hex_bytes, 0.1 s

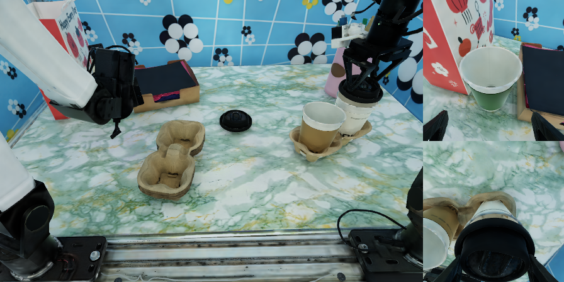R 332 267 503, 0 100 5, 90 -2 43, 69. L -266 327 562, -44 35 82, 88 0 47, 90. Camera 427, -1 66 75, 100 1 0

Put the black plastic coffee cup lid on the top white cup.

80480282E8157D78005278008008008008008000EE
